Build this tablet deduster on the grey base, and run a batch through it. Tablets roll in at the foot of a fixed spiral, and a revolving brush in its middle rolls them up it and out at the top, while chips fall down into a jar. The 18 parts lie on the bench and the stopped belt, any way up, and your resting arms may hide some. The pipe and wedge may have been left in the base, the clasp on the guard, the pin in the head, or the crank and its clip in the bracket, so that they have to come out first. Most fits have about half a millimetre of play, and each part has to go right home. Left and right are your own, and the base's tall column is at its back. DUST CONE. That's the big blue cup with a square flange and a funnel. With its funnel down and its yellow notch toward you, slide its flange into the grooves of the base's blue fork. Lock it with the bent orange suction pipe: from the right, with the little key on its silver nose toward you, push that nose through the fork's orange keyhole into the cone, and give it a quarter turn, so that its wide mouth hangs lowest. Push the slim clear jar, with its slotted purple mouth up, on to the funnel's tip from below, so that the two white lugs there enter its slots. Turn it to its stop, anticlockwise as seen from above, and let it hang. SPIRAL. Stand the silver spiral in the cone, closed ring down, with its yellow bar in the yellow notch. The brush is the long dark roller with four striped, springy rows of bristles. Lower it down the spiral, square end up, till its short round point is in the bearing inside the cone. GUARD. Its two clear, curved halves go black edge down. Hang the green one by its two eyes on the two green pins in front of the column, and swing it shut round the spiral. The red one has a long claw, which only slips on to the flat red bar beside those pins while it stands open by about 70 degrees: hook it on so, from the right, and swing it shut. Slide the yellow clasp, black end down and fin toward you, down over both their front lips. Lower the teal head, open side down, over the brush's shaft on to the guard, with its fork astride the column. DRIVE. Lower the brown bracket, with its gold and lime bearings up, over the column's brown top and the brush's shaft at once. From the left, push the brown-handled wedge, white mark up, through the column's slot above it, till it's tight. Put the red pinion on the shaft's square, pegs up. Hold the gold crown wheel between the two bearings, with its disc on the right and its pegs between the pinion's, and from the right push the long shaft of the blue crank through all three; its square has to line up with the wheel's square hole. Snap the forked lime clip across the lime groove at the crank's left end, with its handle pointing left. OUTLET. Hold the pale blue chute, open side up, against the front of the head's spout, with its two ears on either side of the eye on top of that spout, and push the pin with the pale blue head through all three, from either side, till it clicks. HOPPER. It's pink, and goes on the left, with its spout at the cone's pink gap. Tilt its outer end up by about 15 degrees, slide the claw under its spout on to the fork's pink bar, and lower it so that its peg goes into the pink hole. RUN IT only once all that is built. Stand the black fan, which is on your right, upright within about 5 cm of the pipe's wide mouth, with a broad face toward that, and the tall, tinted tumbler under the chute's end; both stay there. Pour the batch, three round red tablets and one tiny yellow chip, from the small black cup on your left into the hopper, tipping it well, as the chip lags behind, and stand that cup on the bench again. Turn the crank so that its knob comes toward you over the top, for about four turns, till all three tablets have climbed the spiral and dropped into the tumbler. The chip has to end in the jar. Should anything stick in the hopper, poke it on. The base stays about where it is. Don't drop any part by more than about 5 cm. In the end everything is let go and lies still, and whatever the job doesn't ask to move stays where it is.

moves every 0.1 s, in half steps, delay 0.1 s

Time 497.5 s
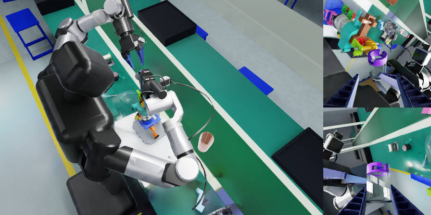C558 R470697419469541586501591458037e516681297 L471692425537562431577438486062e387675469

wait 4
L507510487
L511520478
L511522476500500500500
L509520479
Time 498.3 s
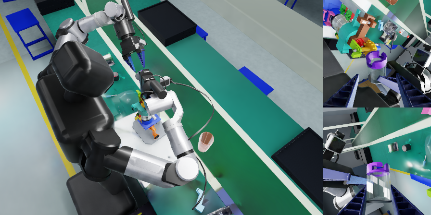C558 R470697419469541586501590457037e516682297 L473695422538562431577437486062e387676469

L506516483500498500500
L505514487
L504510491
L504510491
